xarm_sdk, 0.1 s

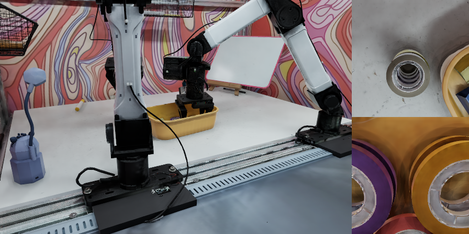R 252 17 24, 11 -4 -99, -15 -99 2, 64. L 317 216 143, 27 -12 -96, -38 -92 1, 54. Camera -461 437 320, 85 -42 -32, -45 -89 0
right.set_servo_cartesian([251.6, 16.7, 23.8, 179.0, -6.7, -8.5])
right.set_gripper_position(594)
left.set_servo_cartesian([316.7, 216.3, 143.4, 179.4, -17.2, -22.2])
left.set_gripper_position(498)

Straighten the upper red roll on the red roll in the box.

right.set_servo_cartesian([251.6, 17.3, 25.8, 179.2, -6.9, -8.5])
right.set_gripper_position(595)
left.set_servo_cartesian([316.7, 216.2, 143.6, 179.5, -17.2, -22.2])
